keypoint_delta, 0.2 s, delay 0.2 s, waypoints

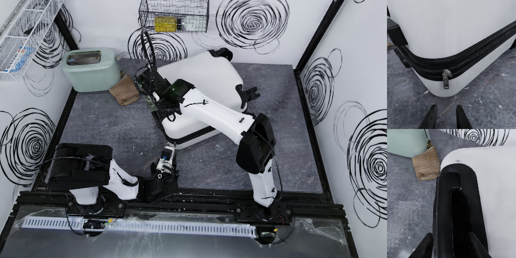R -118 657 524, -26 72 64, 92 -1 39, 43. L -70 810 361, 28 24 93, 96 2 -29, 24. Camera 894, 1 86 51, 100 -2 0

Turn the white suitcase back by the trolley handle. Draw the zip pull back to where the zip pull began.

R486510511495500498503500501 L503502521494499502502499498
